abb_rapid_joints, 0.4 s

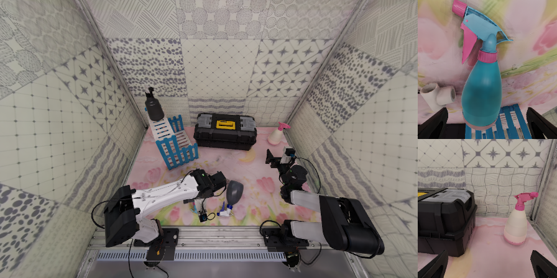R joints -5 80 16 63 -6 0, 376 -325 179, 100 0 -2, 0 -100 0, 94. L joints -60 88 65 -71 -19 104, 170 122 110, 24 21 -95, -27 95 14, 92. Camera -46 61 801, 64 0 -77, 0 -100 0
T_ROB_R: MoveAbsJ [-4.9,80.0,16.1,63.4,-6.0,-0.2], vmax, fine, tool0;
T_ROB_R: g_MoveTo 93.7;
T_ROB_L: MoveAbsJ [-60.2,88.0,65.3,-71.1,-19.4,104.2], vmax, fine, tool0;
T_ROB_L: g_MoveTo 92.0;

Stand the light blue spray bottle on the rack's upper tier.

T_ROB_R: g_MoveTo 93.8;
T_ROB_L: MoveAbsJ [-55.9,90.3,55.9,-57.4,-19.3,109.1], vmax, fine, tool0;
T_ROB_L: g_MoveTo 93.4;
